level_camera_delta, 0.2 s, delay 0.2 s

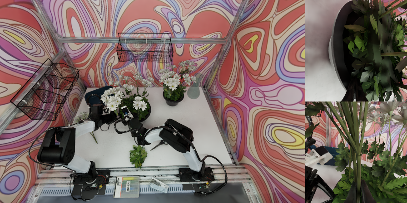R -166 680 495, -43 -3 90, 89 -17 42, 5. L -223 767 505, 62 54 57, 67 -74 -3, 4. Camera 857, 1 77 64, 100 -1 0

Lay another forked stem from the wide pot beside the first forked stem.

R500476495501500502498 L496521487490498502499
